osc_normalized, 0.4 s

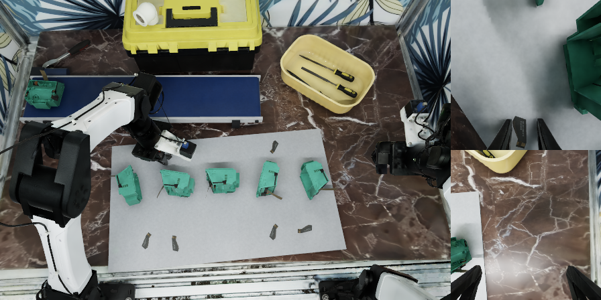R 283 -376 148, 43 -1 -90, -1 -100 1, 92. L 341 151 18, -15 -28 -95, -92 39 3, 30. Camera -4 6 871, 39 -1 -92, -2 -100 0

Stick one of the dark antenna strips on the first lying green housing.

[0.000, 0.000, 0.000, 0.000, 0.000, 0.000, -0.99, 0.039, -0.039, 0.112, -0.065, -0.034, -0.011, 0.80]
